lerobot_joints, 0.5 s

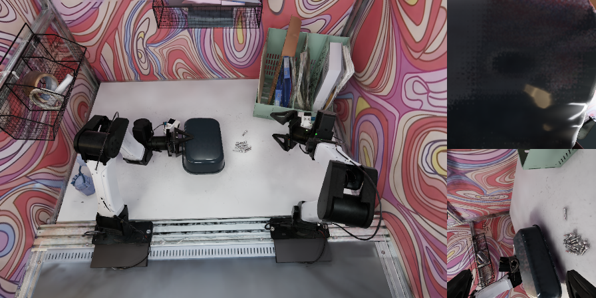R joints -13 76 33 5 -56 63, 334 -241 159, 63 70 -34, -30 -18 -94, 91. L joints -11 120 39 63 75 -75, 324 79 81, 7 -99 -9, 8 -8 99, 63. Camera -187 -44 882, 51 -1 -86, -3 -100 -1
{"right_j1.pos": -13.0, "right_j2.pos": 76.3, "right_j3.pos": 33.5, "right_j4.pos": 4.9, "right_j5.pos": -55.8, "right_j6.pos": 63.0, "right_grip.pos": 99, "left_j1.pos": -10.7, "left_j2.pos": 120.4, "left_j3.pos": 38.5, "left_j4.pos": 62.6, "left_j5.pos": 75.2, "left_j6.pos": -75.2, "left_grip.pos": 68}

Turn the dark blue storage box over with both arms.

{"right_j1.pos": -13.5, "right_j2.pos": 75.0, "right_j3.pos": 32.7, "right_j4.pos": 3.2, "right_j5.pos": -57.3, "right_j6.pos": 61.0, "right_grip.pos": 100, "left_j1.pos": -10.3, "left_j2.pos": 118.0, "left_j3.pos": 38.5, "left_j4.pos": 62.6, "left_j5.pos": 75.2, "left_j6.pos": -75.1, "left_grip.pos": 25}
